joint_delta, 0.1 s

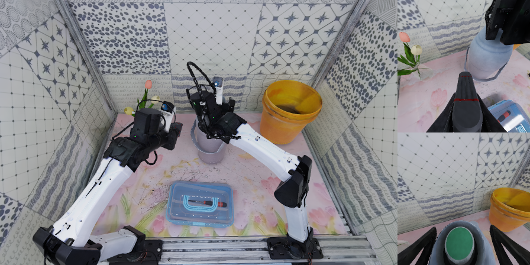R joints 48 117 124 -31 64 22, 455 -16 378, 94 -28 -21, -28 -96 -1, 86. L joints -27 68 78 -43 -3 0, 328 155 331, 75 -34 -57, -42 -91 0, 26. Camera -133 69 885, 63 -1 -77, -1 -100 0

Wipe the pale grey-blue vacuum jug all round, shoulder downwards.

R494525519504508499502 L500500500500500500487
